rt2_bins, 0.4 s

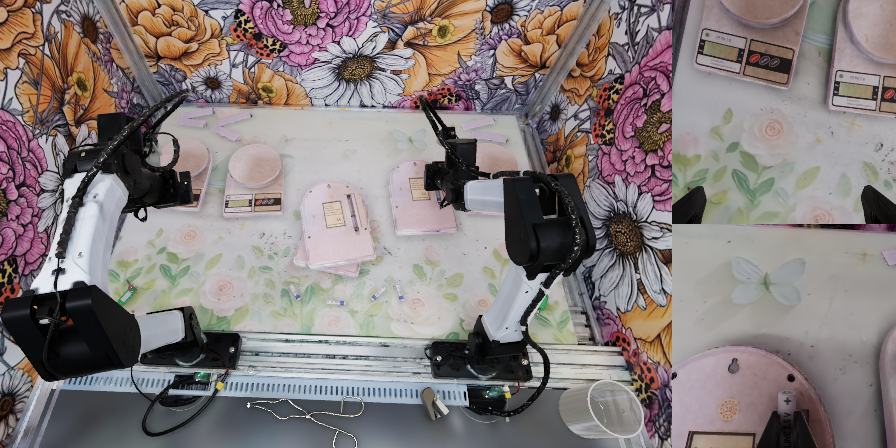R 467 -245 67, 77 7 -64, 10 -100 0, 9. L 266 362 194, 40 8 -91, 21 -98 0, 93. Camera -167 -12 842, 51 2 -86, 4 -100 0

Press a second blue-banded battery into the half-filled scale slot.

0 123 127 118 128 128 128 255 128 128 128 128 128 128 0
